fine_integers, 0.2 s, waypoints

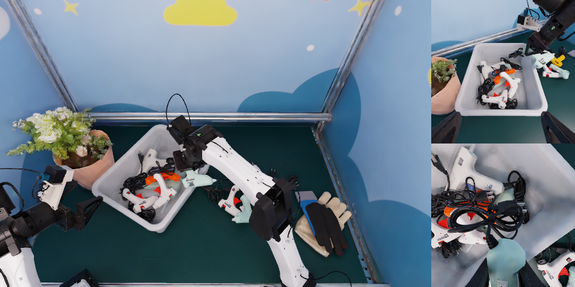R 375 36 192, 35 23 -91, 35 -93 -10, 32. L 188 275 324, 79 -45 -43, -50 -87 1, 91. Camera -136 -52 895, 65 -1 -76, 0 -100 1
37507,3566,19160,-28741,-4850,-5842,3178,18835,27470,32363,23590,-6207,14958,9055

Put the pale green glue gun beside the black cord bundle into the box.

36830,9239,21870,-26645,-6811,-7117,0,18833,27433,32489,23688,-6255,14889,9159
